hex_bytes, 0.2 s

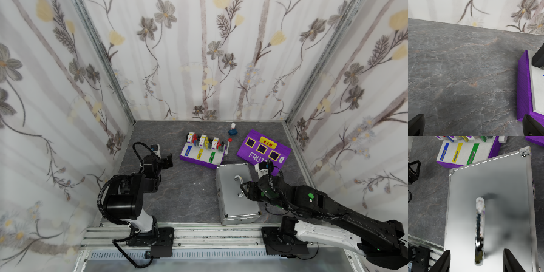R 190 678 277, -44 72 54, 88 46 10, 53. L -232 808 513, 5 41 91, 99 -11 0, 97. Camera 901, 1 77 63, 100 -1 0

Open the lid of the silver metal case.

7FC7FC7FF80280D8076FB800800800800800800000
